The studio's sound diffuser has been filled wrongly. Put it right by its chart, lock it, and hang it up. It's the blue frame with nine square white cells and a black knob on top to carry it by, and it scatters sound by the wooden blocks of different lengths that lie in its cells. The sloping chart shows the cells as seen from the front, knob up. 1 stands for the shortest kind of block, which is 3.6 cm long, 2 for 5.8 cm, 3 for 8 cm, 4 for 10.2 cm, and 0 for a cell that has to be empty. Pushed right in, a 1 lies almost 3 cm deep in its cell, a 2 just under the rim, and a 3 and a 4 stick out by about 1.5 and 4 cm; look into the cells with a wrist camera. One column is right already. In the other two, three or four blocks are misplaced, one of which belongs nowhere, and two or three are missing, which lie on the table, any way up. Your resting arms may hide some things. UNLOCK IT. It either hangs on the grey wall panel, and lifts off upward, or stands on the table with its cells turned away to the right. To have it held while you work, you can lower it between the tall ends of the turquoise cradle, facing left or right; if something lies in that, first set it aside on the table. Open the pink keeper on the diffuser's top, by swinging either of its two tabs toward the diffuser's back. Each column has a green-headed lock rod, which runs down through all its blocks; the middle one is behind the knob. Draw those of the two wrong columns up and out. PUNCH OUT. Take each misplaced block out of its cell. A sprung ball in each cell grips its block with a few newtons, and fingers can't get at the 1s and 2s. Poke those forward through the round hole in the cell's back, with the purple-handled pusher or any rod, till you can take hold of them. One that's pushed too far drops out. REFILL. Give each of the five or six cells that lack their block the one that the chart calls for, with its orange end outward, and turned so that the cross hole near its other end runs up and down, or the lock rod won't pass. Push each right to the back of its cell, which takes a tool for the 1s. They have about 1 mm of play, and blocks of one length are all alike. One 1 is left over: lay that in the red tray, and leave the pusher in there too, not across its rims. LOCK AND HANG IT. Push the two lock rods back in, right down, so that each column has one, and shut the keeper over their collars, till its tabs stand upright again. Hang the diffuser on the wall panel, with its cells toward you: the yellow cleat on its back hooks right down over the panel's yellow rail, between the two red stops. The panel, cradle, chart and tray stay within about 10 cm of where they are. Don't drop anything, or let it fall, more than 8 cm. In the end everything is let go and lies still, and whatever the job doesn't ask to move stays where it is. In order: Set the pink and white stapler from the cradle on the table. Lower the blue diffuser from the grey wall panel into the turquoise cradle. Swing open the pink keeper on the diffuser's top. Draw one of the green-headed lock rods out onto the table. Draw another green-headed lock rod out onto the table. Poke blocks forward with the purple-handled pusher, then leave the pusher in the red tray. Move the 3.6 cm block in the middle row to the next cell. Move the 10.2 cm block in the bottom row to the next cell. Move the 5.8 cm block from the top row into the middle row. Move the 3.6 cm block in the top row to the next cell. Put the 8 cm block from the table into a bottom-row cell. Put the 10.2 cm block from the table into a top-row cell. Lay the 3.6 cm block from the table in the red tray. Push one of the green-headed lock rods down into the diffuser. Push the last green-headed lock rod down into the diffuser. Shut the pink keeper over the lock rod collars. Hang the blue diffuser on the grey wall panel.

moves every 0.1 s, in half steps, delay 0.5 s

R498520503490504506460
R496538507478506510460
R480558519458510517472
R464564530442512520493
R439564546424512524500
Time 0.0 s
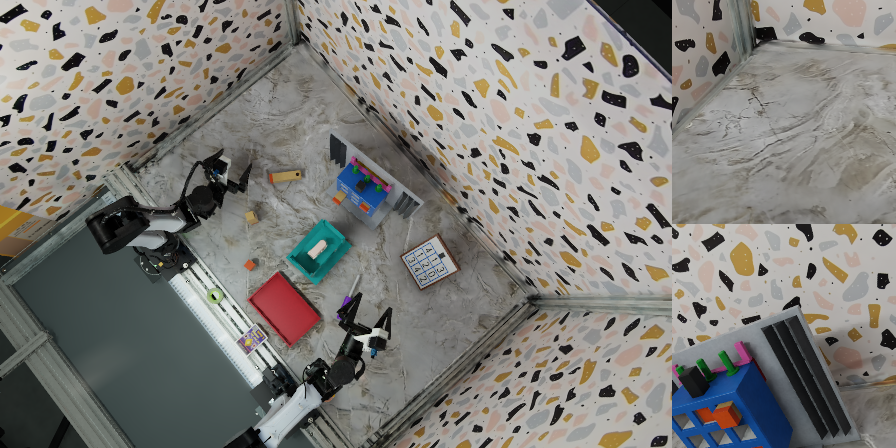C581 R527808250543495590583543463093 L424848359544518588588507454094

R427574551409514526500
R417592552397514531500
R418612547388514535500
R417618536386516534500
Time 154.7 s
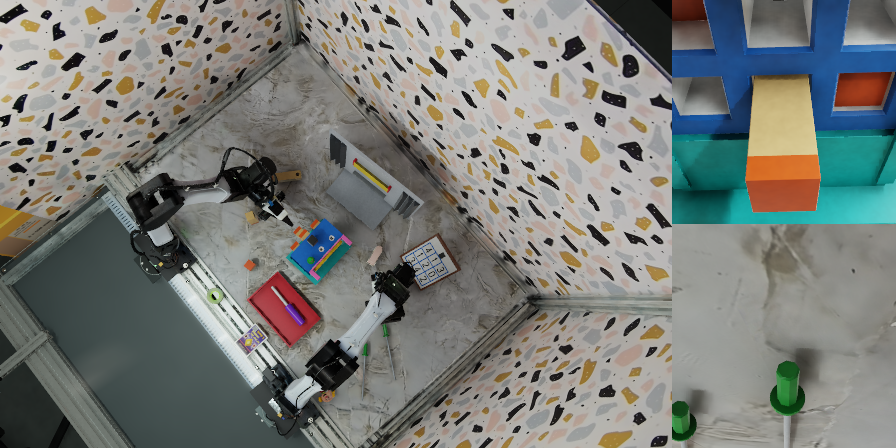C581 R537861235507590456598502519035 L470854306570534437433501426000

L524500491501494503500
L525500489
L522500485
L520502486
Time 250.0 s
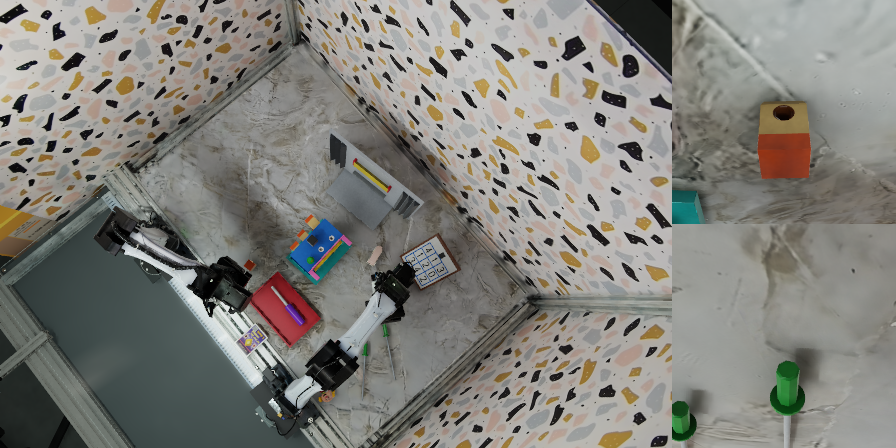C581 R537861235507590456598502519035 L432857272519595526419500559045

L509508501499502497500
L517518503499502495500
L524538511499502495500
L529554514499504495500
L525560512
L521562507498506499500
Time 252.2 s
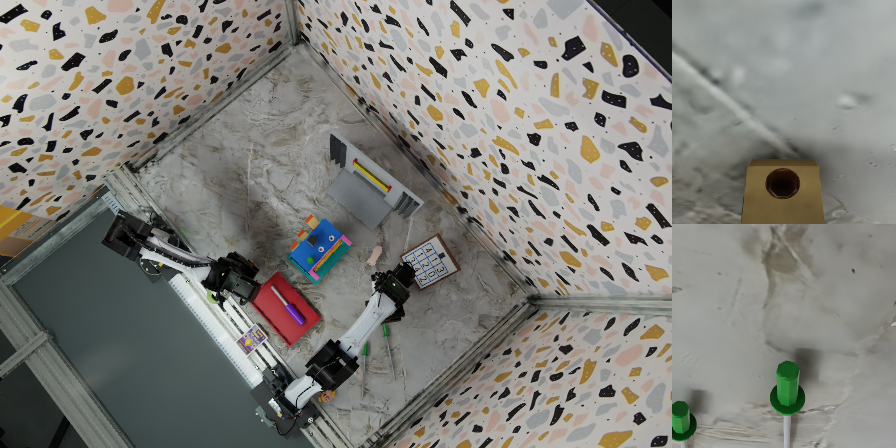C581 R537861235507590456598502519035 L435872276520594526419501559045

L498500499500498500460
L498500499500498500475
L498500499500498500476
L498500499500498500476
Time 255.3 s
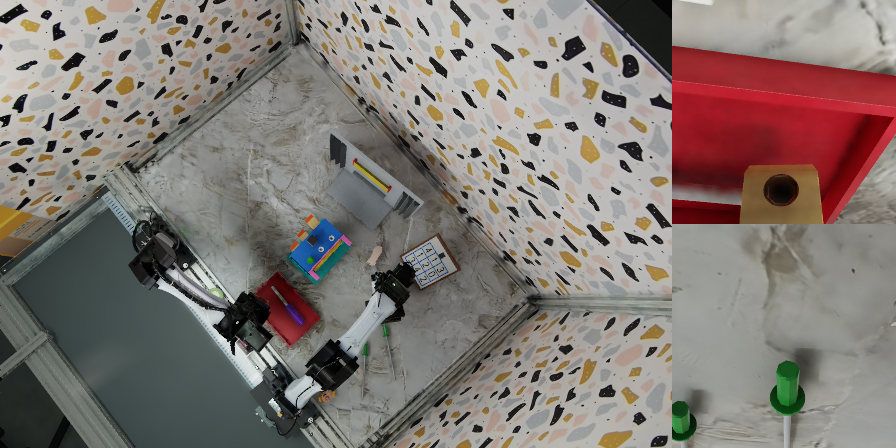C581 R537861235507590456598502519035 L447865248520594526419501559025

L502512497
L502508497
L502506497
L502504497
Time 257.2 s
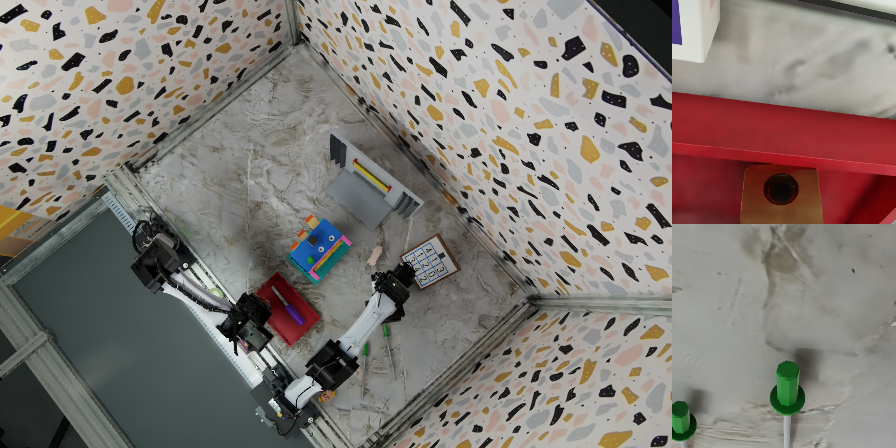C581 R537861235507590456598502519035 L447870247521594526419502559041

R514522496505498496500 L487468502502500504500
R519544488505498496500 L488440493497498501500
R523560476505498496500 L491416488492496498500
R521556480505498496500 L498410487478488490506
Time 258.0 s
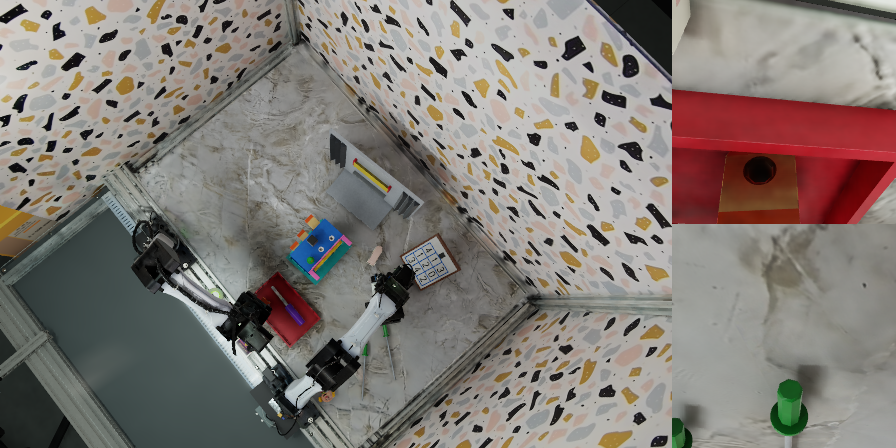C581 R537867233505589455598503519035 L446867247518594528420497560042

R508516498 L519386543399434458500
R506514494 L522378542391432454500
R506508494 L527370541387432452500
R507506495 L530366540385434451500
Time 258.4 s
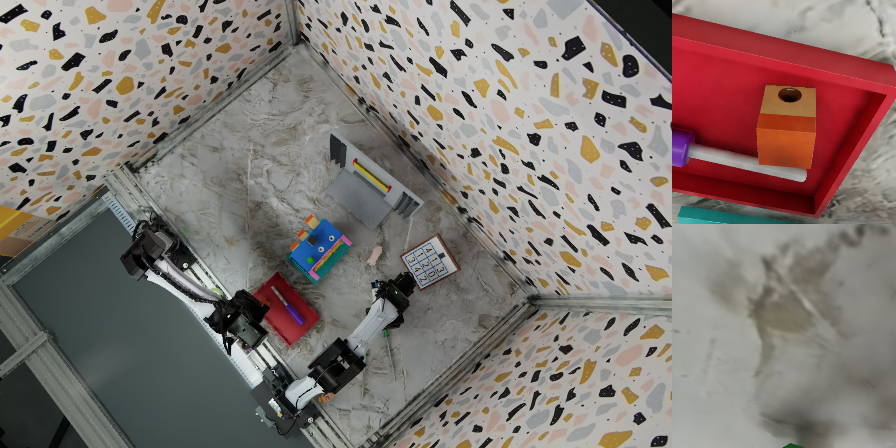C581 R538874230505590457598503519035 L446853250524596512414516548047

R507504495 L530362540385436448500
R507504495 L529358546386436446500
R506504494 L527352550387436444500
R505504496 L526348556388438443500
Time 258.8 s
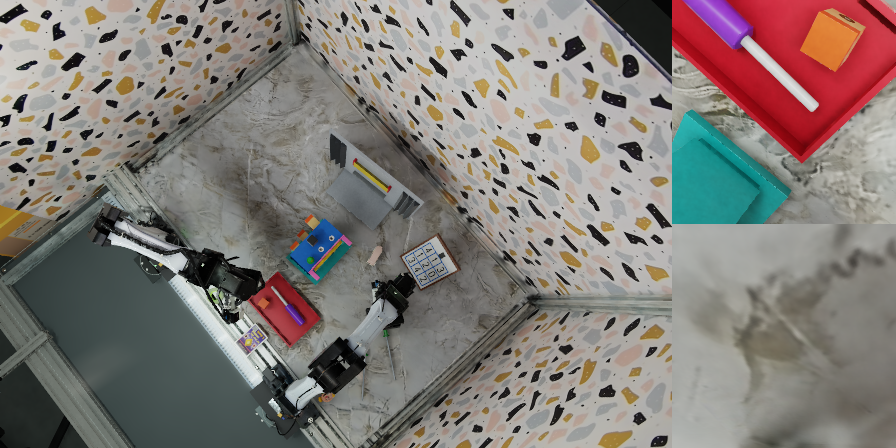C581 R538875231506590457598502519035 L446838264545588483411545500047

R502502497 L523348561391438440500
L519358559401444443500
L516366557412448445500
L512380548428456452500
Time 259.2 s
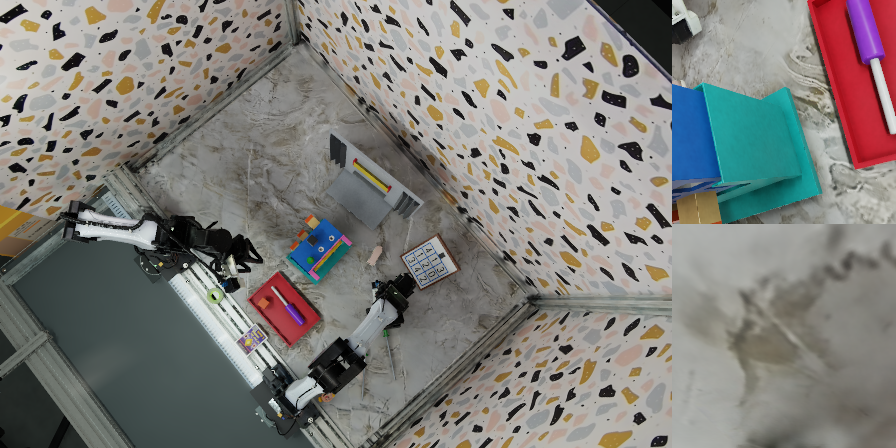C581 R539875230507590458598502519035 L448822277573561469434549443047

L507396548441462457500
L503414539456470464500
L500430532467476469500
L497442521478484474500
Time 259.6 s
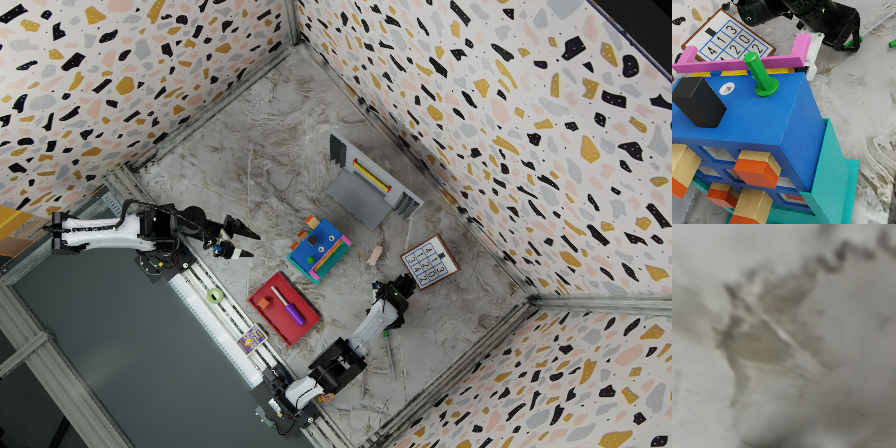C581 R539876230508590457598501520035 L450808287592530476468525409047

L497448514488490477500
L495454509493494480500
L494458506495496481500
L494460506497496482500
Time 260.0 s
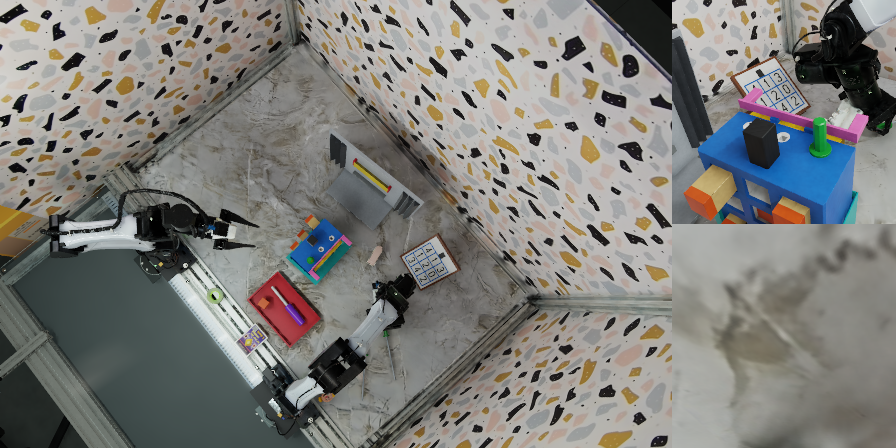C581 R539876230508590457598501520035 L451800293598516485484505401047

L494460506498496480500
L495462504498496483500
L498472503499498486500
L499484502500498493500
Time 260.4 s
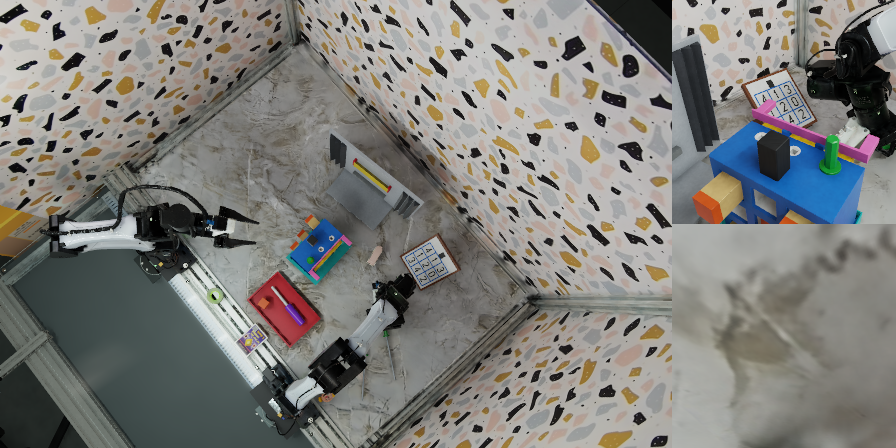C581 R539876230508590457598501520035 L451799294598514488488501401047

L499494502
hold
hold
hold
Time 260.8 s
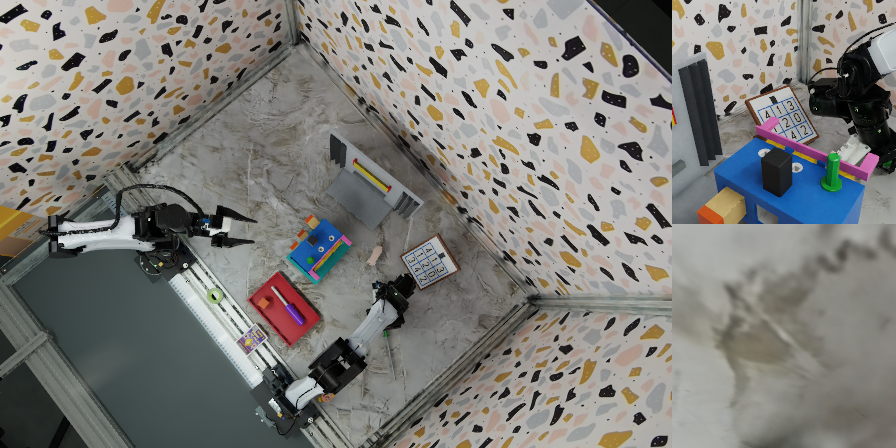C581 R539876230508590457598501520035 L451795294599507489489500401047

hold
hold
hold
hold
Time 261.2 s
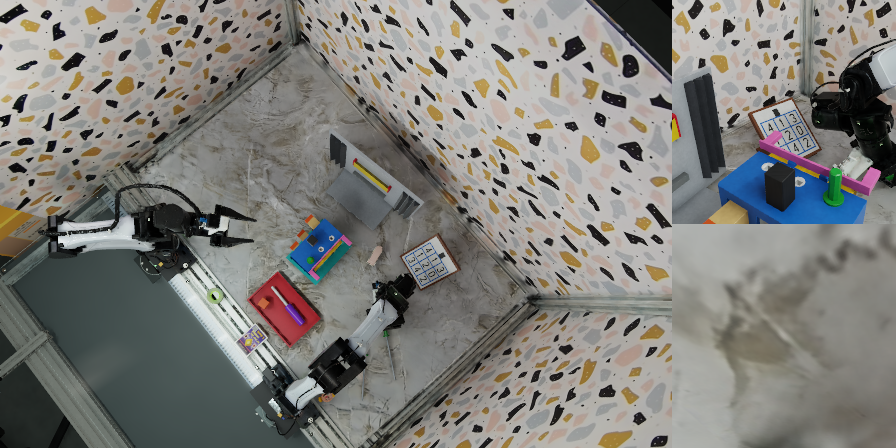C581 R539876230508590457598501520035 L451793294599505490490500401047

hold
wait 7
R500500500500502500464
R500500500500502500464
R500500500500500500485
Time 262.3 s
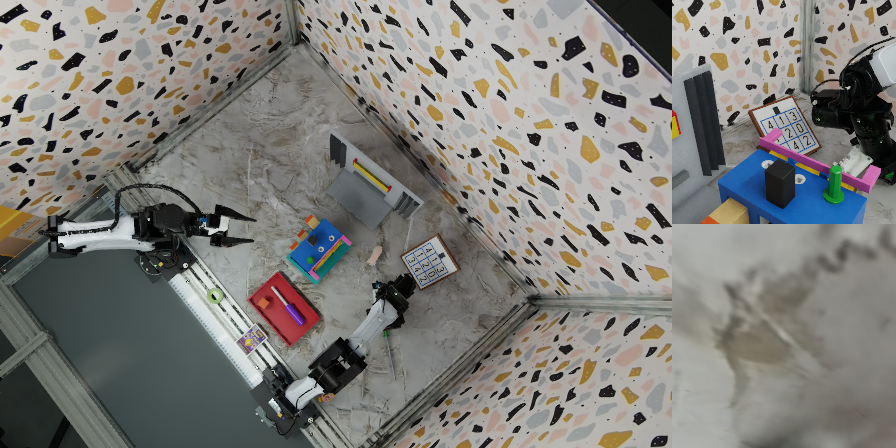C581 R539876230508590457598501520035 L451794294599506490490500401047

R500502500499500502490
R500500500499500502490
R500500500500500500490
hold
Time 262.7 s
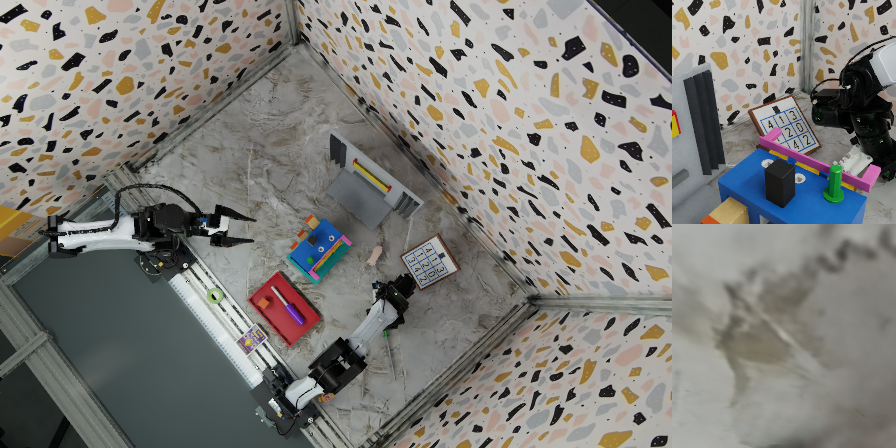C581 R539876230508590457598501520010 L451794294599506490490500401047

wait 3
R495486497498500503490
R491470492497500505490
R485434498500500507490
R484404504508500507490
R466372522528502507490
R448352535545502510490
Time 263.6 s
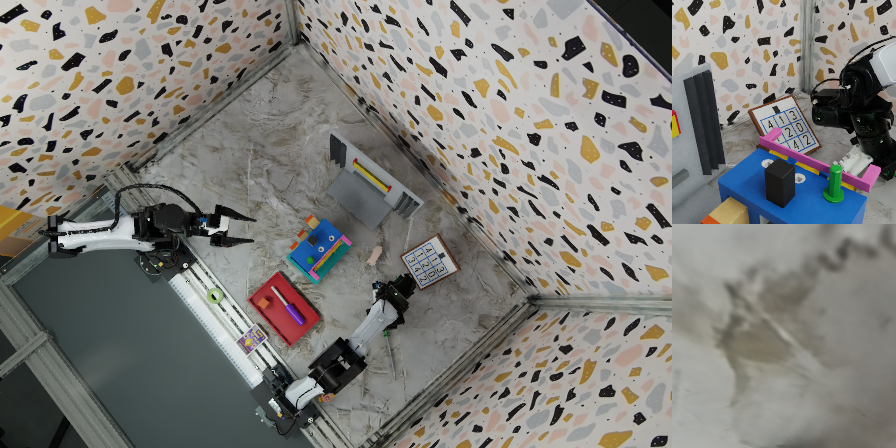C581 R539875230507590457598502520010 L451794294599506490490500401047

R425334547564502513490
R410330557576500516490
R402330566581500519490
R403332573583500520490
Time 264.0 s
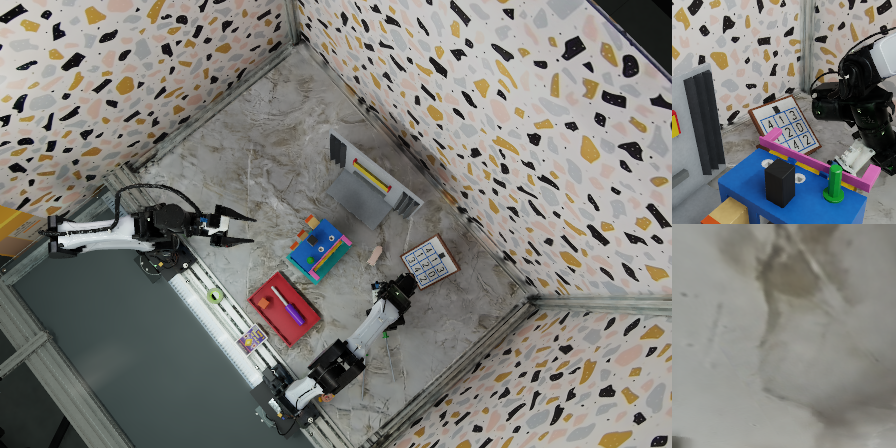C581 R538867230504590457598505519010 L451794294599506490490500401047

R410332585586500519490
R416332590586500519490
R424328601588500520490
R430322610589500518490
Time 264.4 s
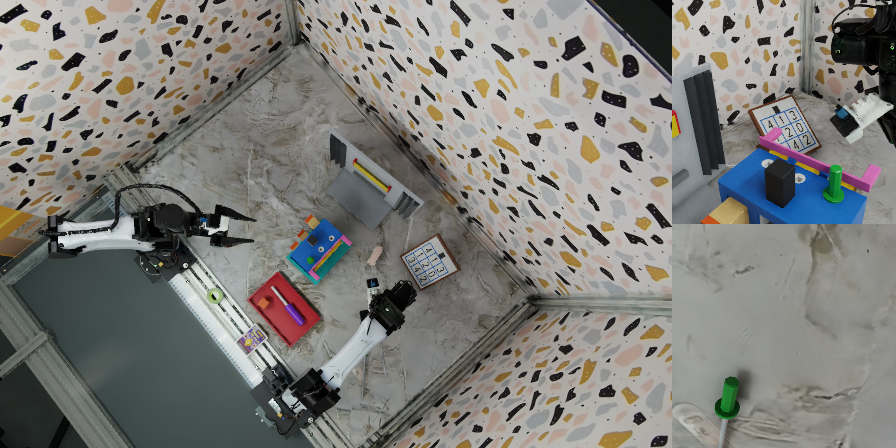C581 R528841236500599489599502517010 L451794294599506490490500401047

R439320619589500518490
R446320623588500516490
R456324622584500514490
R465330618582500510490
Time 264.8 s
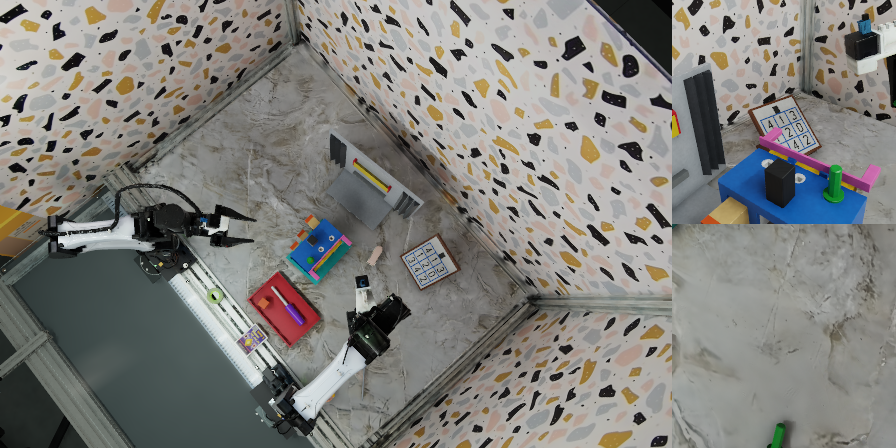C581 R518816246495596528599501516010 L451794294599506490490500401047

R472352609571498508490
R477372600563498506490
R479402596549498503490
R478424595541498501490
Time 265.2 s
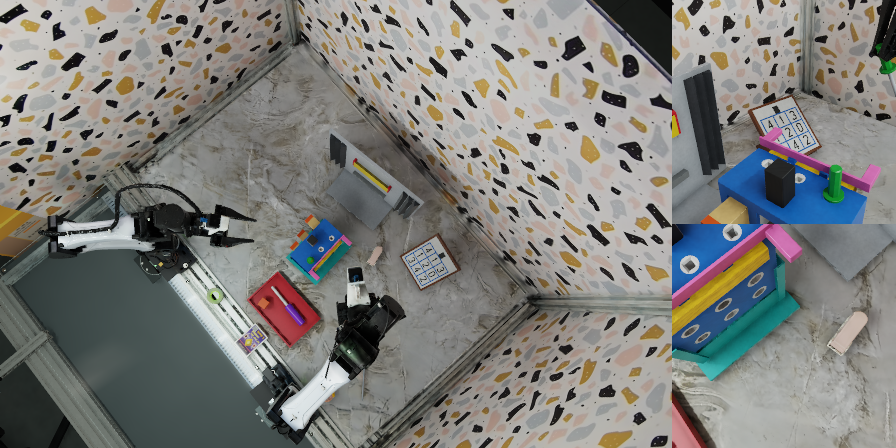C581 R511793261490579561599502514010 L451794294599506490490500401047

R471446599532498497490
R470462600525500496490
R476472590522500494490
R481474577520502493490
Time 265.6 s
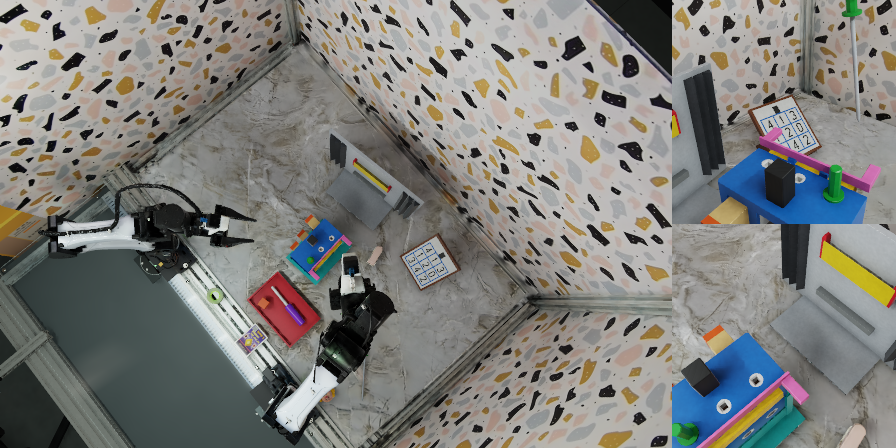C581 R507778273489560579599502513010 L451794294599506490490500401047

R489476556521502491490
R489480544521502491490
R493484533518500492490
R493474521518500492490
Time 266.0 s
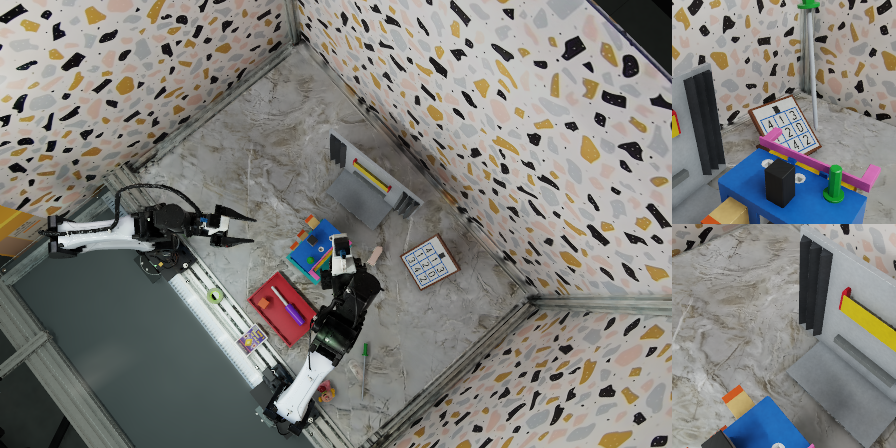C581 R500777286484556581599505516010 L451794294599506490490500401047

R494452515521500491490
R493446512524500491490
R492446509521500491490
R494448510521498491490
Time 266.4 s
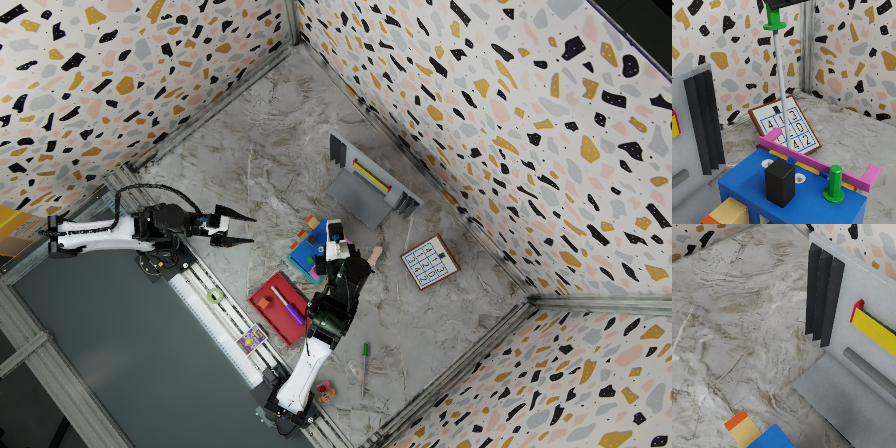C581 R498783292484558580599506515010 L451794294599506490490500401047

R493448508521498491490
R493446508521498491490
R493450508521498491490
R495456504518498492490
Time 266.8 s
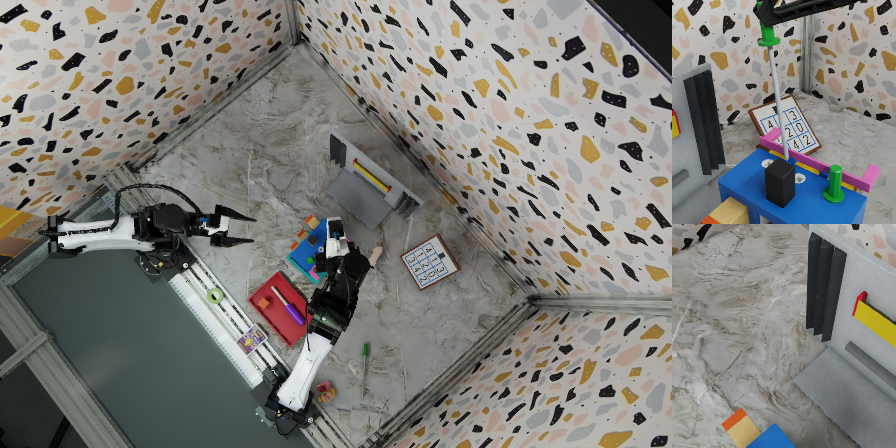C581 R498784292485557580599505515010 L451794294599506490490500401047

R500468504512500495490
R501488505505500499490
R503502506
R501506505
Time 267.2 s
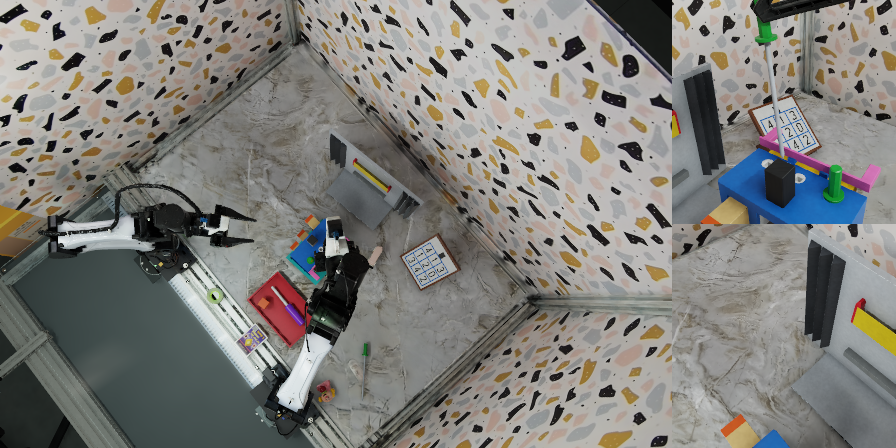C581 R498781293486555582599503515010 L451794294599506490490500401047

R502508504
R502508504
R502508504
R502508504
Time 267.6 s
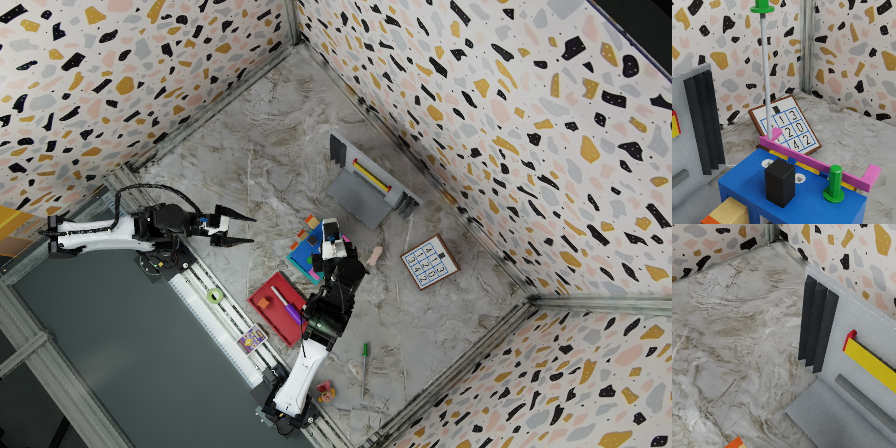C581 R497776293487550586599500515010 L451794294599506490490500401047

R501508503
R501508503
R501508503
R501508503
R500504500
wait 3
R498500499502500501490
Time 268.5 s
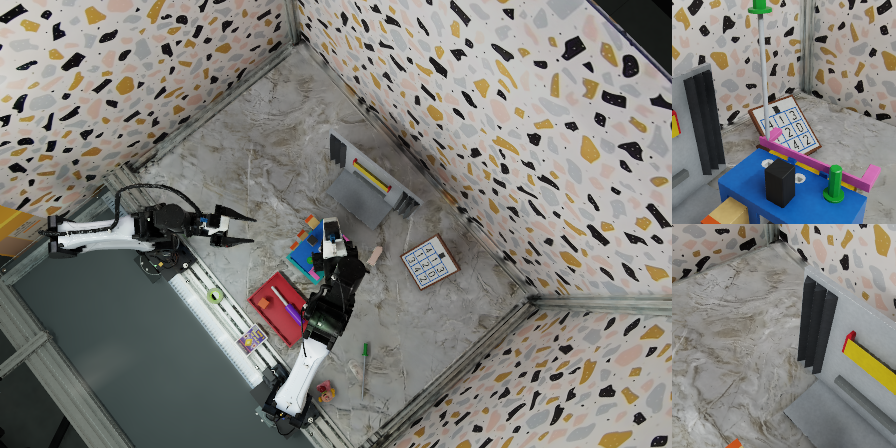C581 R498777294487550586599500515010 L451794294599506490490500401047

R500500500503502499490
R499504502
R499508502
R497508498
R496504495506502497490
R495500493509502496490
R495492493510502494490
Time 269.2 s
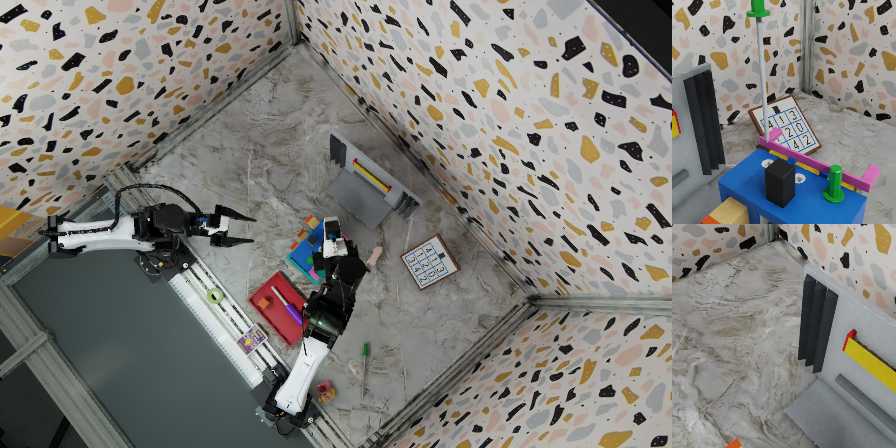C581 R498778294487550585599501515010 L451794294599506490490500401047

R497484494510502494490
R499484495510500494490
R499492495507500495490
R498494492506500497490
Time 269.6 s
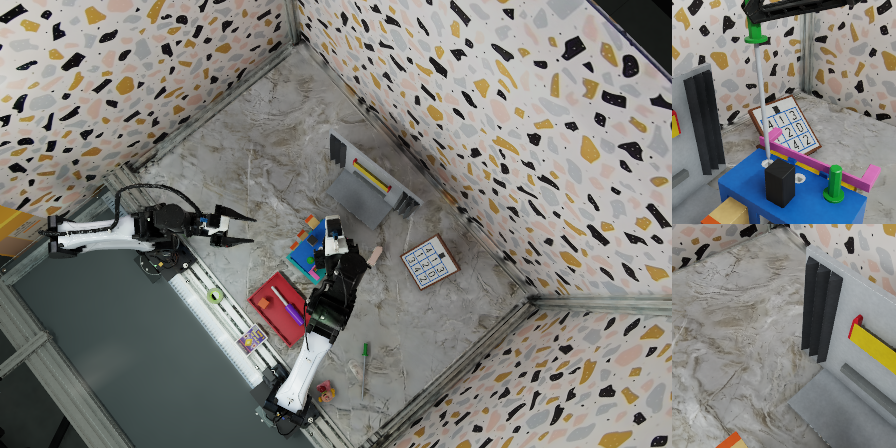C581 R498784295486552584599503515010 L451794294599506490490500401047

R496494491506502497490
R496492491506500497490
R496490491505500496490
R497488494505500496490
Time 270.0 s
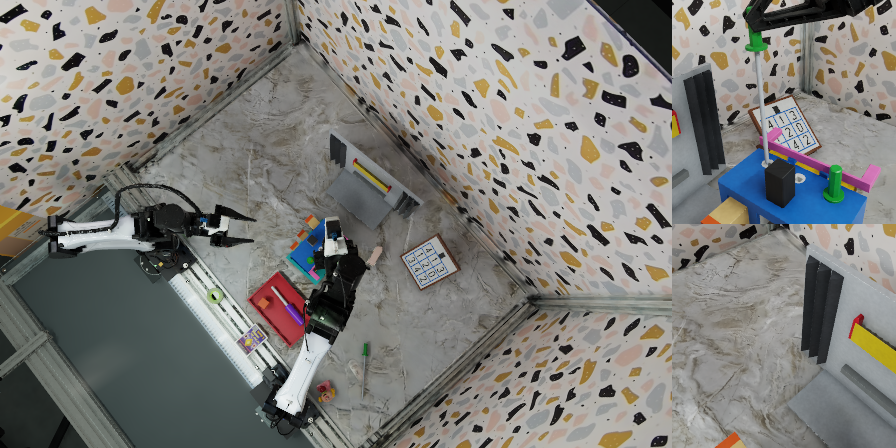C581 R498785295486551585599502515010 L451794294599506490490500401047

R498488492505500496490
R498488492505500496490
R497488494505500496490
R498488492505500496490
